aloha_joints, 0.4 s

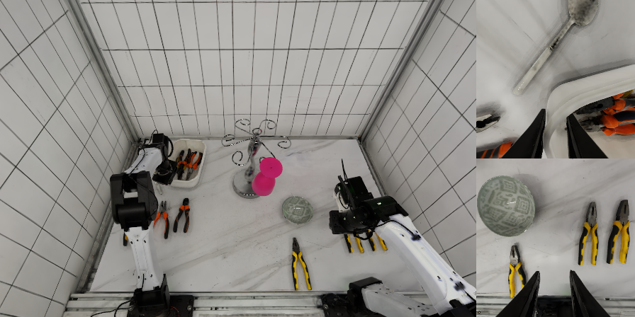R joints 13 61 53 -65 4 13, 210 -267 136, 29 0 -96, 0 -100 0, 40. L joints 5 124 99 -52 -1 -66, 466 350 47, 22 3 -98, 92 -33 19, 27. Camera -132 57 884, 65 0 -76, -1 -100 -1
[0.089, 2.168, 1.724, -0.907, -0.015, -1.160, 0.29, 0.231, 1.072, 0.919, -1.138, 0.066, 0.229, 0.42]

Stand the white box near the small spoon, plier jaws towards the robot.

[0.086, 2.037, 1.794, -1.152, -0.025, -1.160, 0.30, 0.231, 1.072, 0.919, -1.138, 0.066, 0.229, 0.42]
